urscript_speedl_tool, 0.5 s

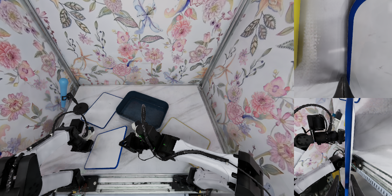R -117 597 203, -86 50 11, 49 87 -7, 17. L -355 780 232, 13 99 -2, 98 -14 -13, 0. Camera 794, 0 77 64, 100 0 0

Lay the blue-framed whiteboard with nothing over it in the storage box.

speedl(in_tool([-0.001, 0.015, 0.000, -0.01, 0.02, 0.00]), a=5) # right
rq_move(255) # right
speedl(in_tool([-0.001, 0.001, 0.001, 0.00, 0.00, 0.00]), a=5) # left
rq_move(255) # left
